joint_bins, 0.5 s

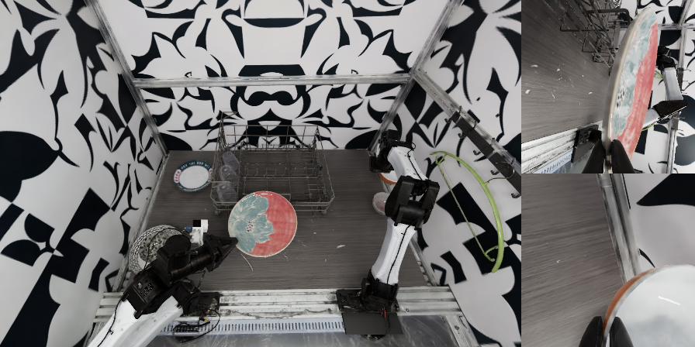R joints -15 129 116 -53 13 -7, 503 -490 117, 31 -33 -89, -25 -93 26, 5. L joints -38 14 31 -37 15 -83, 130 143 234, 53 -78 -35, 19 -30 94, 4. Camera -129 63 888, 63 -1 -78, -2 -100 0

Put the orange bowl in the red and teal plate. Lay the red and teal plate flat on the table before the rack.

128 128 128 128 128 128 0 175 177 101 159 194 185 0
